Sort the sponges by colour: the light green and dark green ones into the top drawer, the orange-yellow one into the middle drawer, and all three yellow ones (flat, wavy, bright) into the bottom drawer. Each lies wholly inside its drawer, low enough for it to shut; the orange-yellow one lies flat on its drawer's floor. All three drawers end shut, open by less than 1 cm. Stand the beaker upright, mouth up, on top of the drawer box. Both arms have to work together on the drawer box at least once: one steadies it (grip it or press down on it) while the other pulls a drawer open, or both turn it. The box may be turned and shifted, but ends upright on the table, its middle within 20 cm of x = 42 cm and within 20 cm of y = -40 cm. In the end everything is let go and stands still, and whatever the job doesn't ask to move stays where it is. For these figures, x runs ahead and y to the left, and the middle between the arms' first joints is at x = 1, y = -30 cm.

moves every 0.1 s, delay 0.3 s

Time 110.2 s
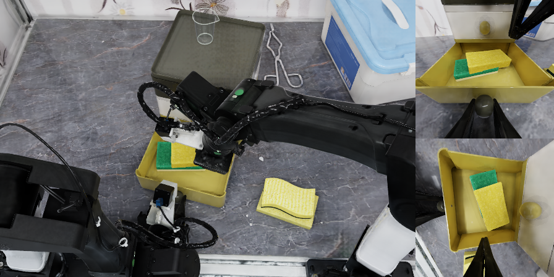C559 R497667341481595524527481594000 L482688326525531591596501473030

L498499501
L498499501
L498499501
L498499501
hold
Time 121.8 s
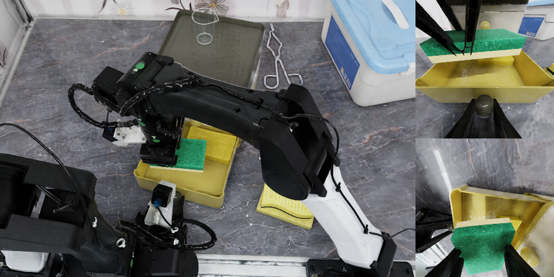C559 R479670342508599508513491599057 L481687326525531592596502473030

R532482499503504504500 L493513496494503500500
R534486497502503503500 L497501490493504501506
R536487495502503502500 L499488486494504502506
R545486492501503502500 L501477482494504501500
R537485494502503502500 L500485485494504503500
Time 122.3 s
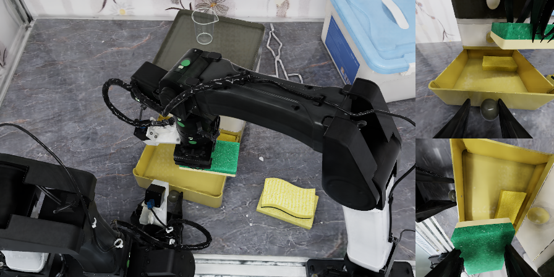C559 R494663338506599509517490598057 L478684327522525594597501477046

R535483494502502503500 L497488492493503507500
R536484492502502502500 L495488498494502510500
R544484490501502501500 L501479500493502508500
R538485491 L504484499493503507500
R537475490501501504500 L507479511494503508500
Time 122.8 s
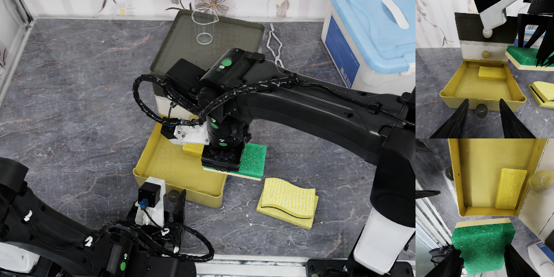C559 R508659334504599510522489597057 L480670323525520595597496475052

R537467488501501506500 L508474525495503510500
R532463489502500510500 L514476534495504508500
R525463489502498512500 L525482534494508505500
R516469490501497512500 L533493530493512504500
R510477492500497510500 L535498523493515503500
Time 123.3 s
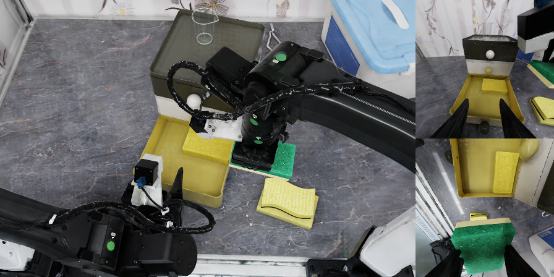C559 R520649332498599513527488595057 L479654330519517597598498481052

R506477496501497510500 L536501520494516501500
R504475498502497510500 L534503517494516500500
R504474500503497510500 L532504516494515499500
R503476500503497509500 L531504514494515498500
R503480499502497508500 L531504511495515497500
